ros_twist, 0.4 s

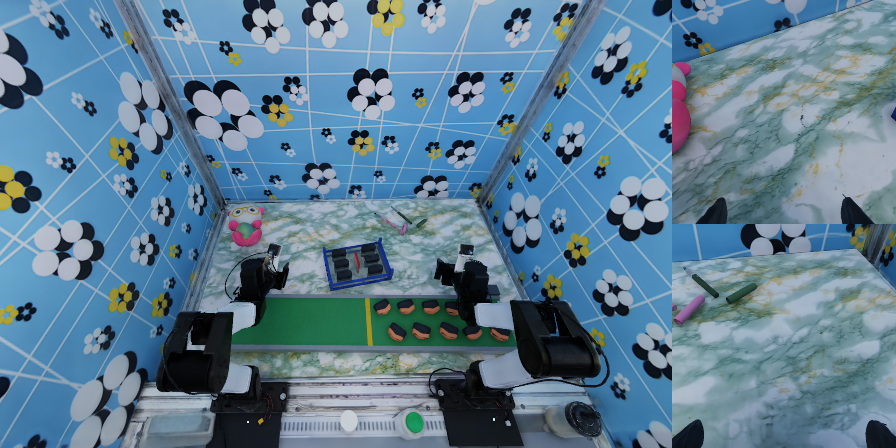R 372 -334 81, 89 -13 -43, -15 -99 0, 92. L 376 263 94, 87 -19 -45, -29 -94 -16, 66. Camera -112 64 893, 63 0 -77, -1 -100 -1

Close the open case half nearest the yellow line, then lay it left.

right_twist: {linear: {x: 0.000, y: -0.002, z: 0.000}, angular: {x: 0.00, y: 0.01, z: 0.00}}
right_gripper: {position: 0.092}
left_twist: {linear: {x: -0.023, y: -0.096, z: 0.021}, angular: {x: 0.25, y: 0.13, z: -0.66}}
left_gripper: {position: 0.066}
